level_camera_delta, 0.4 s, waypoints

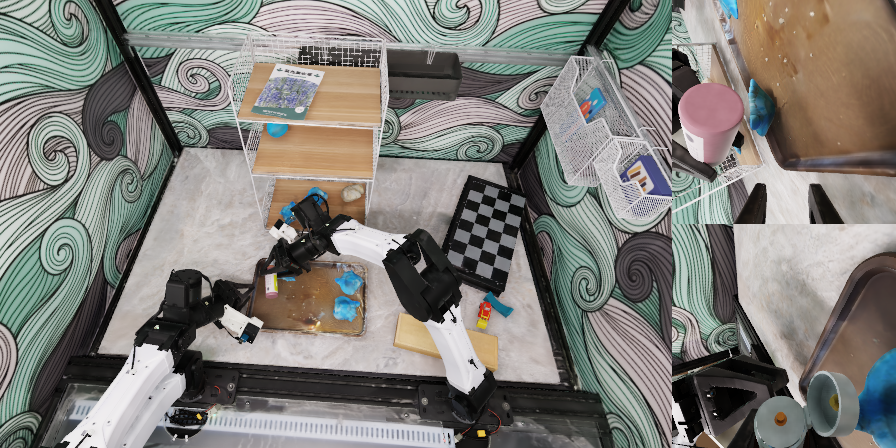R -160 803 397, -81 50 -31, 49 86 12, 28. L -211 823 351, 54 60 59, -42 80 -43, 27. Camera 894, 1 83 56, 100 -1 0

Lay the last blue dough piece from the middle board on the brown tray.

R497509499406558462472 L501509493496501500501
